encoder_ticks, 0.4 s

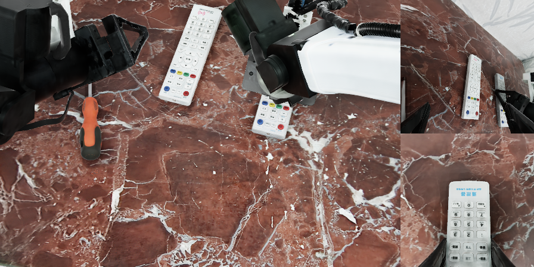R joints 43 122 79 -22 26 43, 397 -34 18, 58 -6 -81, -10 -100 0, 49. L joints -9 74 23 22 13 -39, 343 203 100, 79 -37 -49, 3 -78 63, 92. Camera -107 -4 700, 49 10 -87, 19 -98 0
2534,3432,2944,1800,2341,2536,49,1942,2894,2313,2296,2192,1608,92

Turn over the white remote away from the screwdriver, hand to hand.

2521,3350,2940,1762,2306,2556,7,1898,2903,2315,2318,2253,1487,92
